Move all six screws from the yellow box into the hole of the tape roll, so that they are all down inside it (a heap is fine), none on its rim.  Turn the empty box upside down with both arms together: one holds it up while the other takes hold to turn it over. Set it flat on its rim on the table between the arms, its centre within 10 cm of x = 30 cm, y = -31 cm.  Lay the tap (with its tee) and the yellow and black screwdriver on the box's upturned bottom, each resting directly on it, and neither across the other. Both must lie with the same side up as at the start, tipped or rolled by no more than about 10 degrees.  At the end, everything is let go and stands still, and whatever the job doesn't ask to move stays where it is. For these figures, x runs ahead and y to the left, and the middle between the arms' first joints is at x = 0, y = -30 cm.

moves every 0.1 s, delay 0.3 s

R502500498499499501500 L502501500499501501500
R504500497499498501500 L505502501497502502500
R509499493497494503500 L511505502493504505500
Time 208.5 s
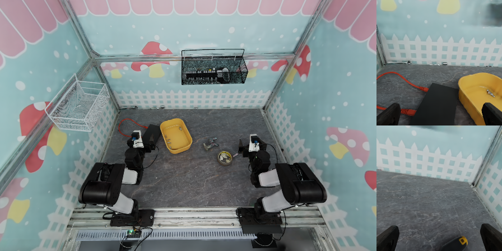C551 R590685375506513599599484496093 L441679378502506600600496498093

R514497489497491505500 L517505503490506509500
R517497485495487507500 L526506504486510513491
R514501482492482509500 L532511504481513517490
R510506481490479510500 L535518502476515520488
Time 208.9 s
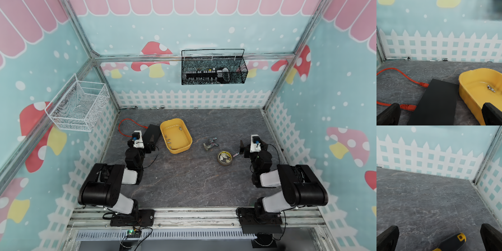C551 R595685373505515599599486498093 L442681378504513599600498496093

R507506481489476510500 L537525499473517522494
R501503485491477509500 L538528495470518524491
R498499487493478508500 L538530491469519525494
R492498490495481506500 L538528487468521526491
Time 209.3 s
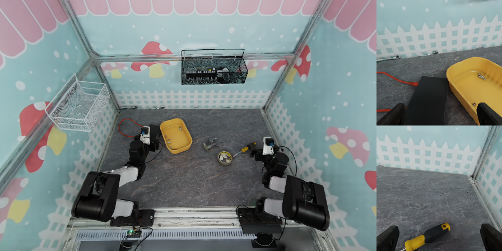C551 R604685368496521598600494505093 L451681381512526596598510485081

R492497493497485505500 L536529484467521528494
R492495496499489503500 L535531479466523529491
R494494498500493502500 L533531475465524530494
R496493500501495500500 L531528470465525531492
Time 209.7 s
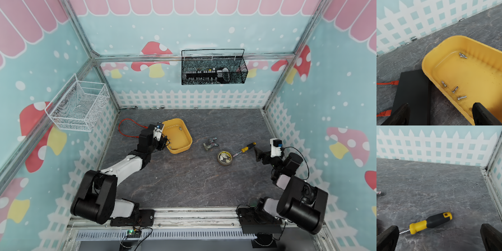C551 R608687364479528594598503521093 L467684382522556580588525459069

R498492501502496500500 L529524467465525531495
R499491502503497499500 L525521464467525530494
R500490503503498499500 L519518462469524529500
R501492502 L511515463473521526495
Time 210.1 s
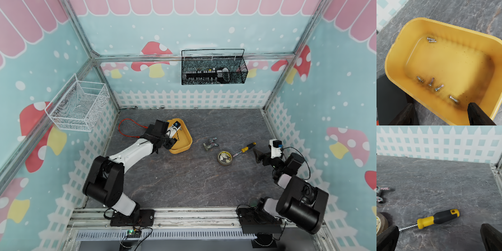C551 R606688363474529592596506526093 L481689379521582554566529431059

R501494501 L506512466476518522500
R500497500 L499509471481513517500
L496506477486509513500
L494504482490506510500
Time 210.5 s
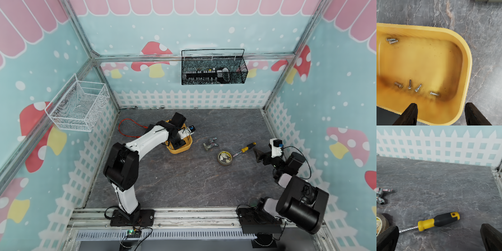C551 R606686364472527592596505527093 L491692373510595529542522412053

L494503487493504507500
L496502491495503505500
L496502493496502504500
L497502495497502503500
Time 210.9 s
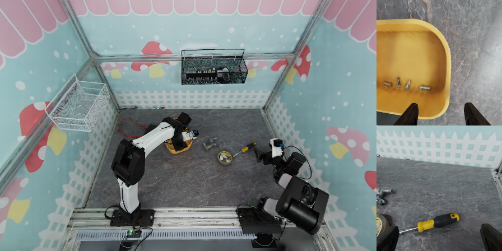C551 R606685364472527592596504528093 L491693369504598520535517408053

L498502496498501503500
L499502496498501502500
L500501497
hold
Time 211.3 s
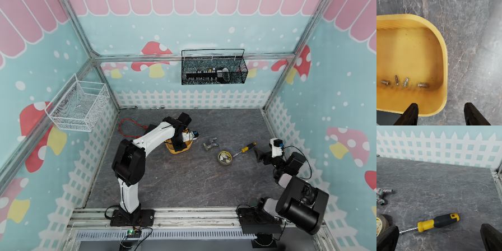C551 R606685364472526592596504528093 L490694368502598518534516407053

hold
hold
hold
hold
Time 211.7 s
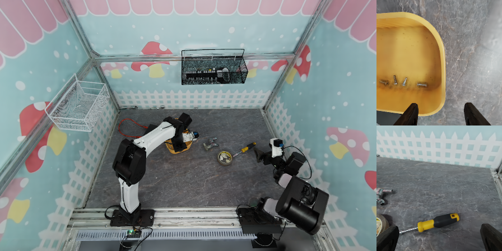C551 R606685364472526592596504528093 L490694367501599517533515407053

L500506501
L501511502
L500523502500499500494
L500534502499499500494
L499542502499499501493
L501542504
L501532506
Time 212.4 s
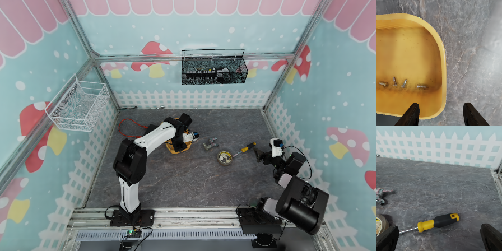C551 R606685364472526592596504528093 L490698367501599517533515407048

L502523506502498498500
L501510505502498498484
L499502503502499499484
L498501500501499499463
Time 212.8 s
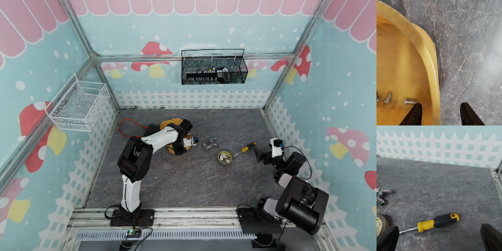C551 R606685364472527592596504527093 L491709368500599515533514407045

L497501499500499500471
L497501499500499500488
L497501499
L497501498
